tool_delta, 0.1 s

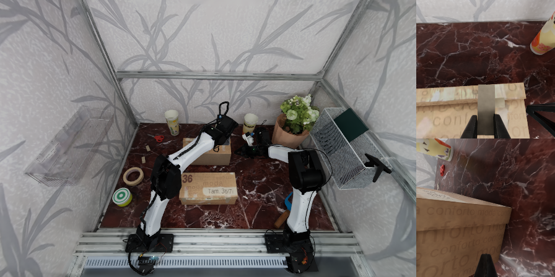R 174 806 588, -76 57 31, 63 75 19, 0. L 67 686 595, 7 74 66, 100 -3 -7, 16. Camera 879, 1 76 65, 100 -1 0

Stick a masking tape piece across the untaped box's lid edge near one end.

R500500500500500500500 L490513518508500498496
